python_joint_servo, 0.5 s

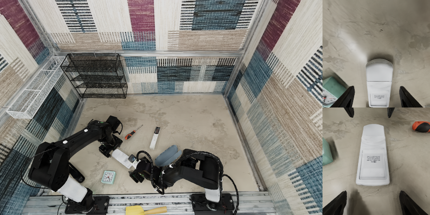R joints 72 107 38 33 14 9, 176 88 24, 47 66 -59, 81 -58 0, 77. L joints -20 92 60 -58 0 -75, 254 211 64, -1 0 -100, 82 -58 -1, 67. Camera -114 -61 890, 64 0 -77, -2 -100 -1
right.servo_j([1.253, 1.868, 0.656, 0.573, 0.245, 0.159])
right.gripper.move(0.077)
left.servo_j([-0.355, 1.607, 1.051, -1.008, 0.001, -1.314])
left.gripper.move(0.067)

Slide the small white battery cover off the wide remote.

right.servo_j([1.229, 1.963, 0.739, 0.628, 0.218, 0.137])
right.gripper.move(0.078)
left.gripper.move(0.066)
